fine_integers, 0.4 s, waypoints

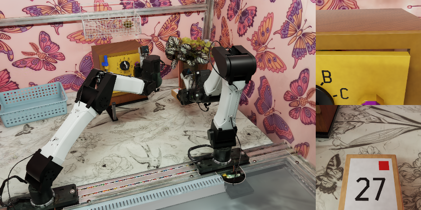R 366 -301 96, 88 15 -45, 17 -99 1, 47. L 497 -130 214, 99 12 1, 12 -99 -2, 9. Camera -685 148 715, 82 -26 -51, -30 -95 0
36613,-30073,9615,-25935,-2262,-16077,4733,49690,-13011,21423,-21427,-1181,-21562,860

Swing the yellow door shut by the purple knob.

36614,-30073,9616,-25934,-2262,-16077,420,50059,-12988,21422,-21370,-1275,-21485,0
